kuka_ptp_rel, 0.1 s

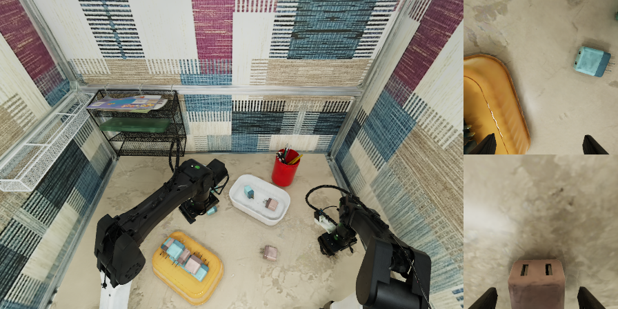R joints -21 92 55 -52 0 -43, 244 -399 29, -1 0 -100, 37 -93 0, 67. L joints -38 118 115 -86 -9 -80, 328 83 148, 9 12 -99, 67 -74 -2, 74. Camera -44 -18 840, 69 -2 -73, -2 -100 1

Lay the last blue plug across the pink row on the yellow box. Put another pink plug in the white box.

R: GRIP(66.1)
L: PTP_REL {A1 0.37, A2 2.93, A3 2.99, A4 0.12, A5 0.09, A6 1.48}
L: GRIP(74.5)
